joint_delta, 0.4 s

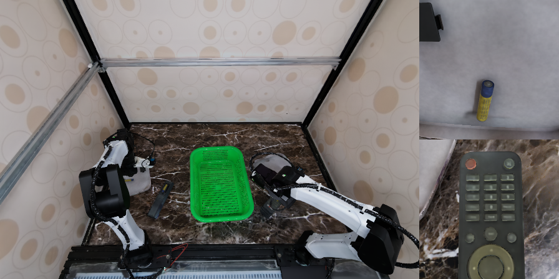R joints 42 74 56 -73 35 93, 209 -245 152, 38 -43 -82, -76 -64 -1, 73. L joints 15 103 78 -58 -11 89, 334 424 100, 6 21 -98, -96 -26 -12, 25. Camera -129 65 881, 65 -1 -76, -1 -100 1

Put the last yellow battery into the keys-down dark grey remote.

R500500500500500500499 L514542538490481587501
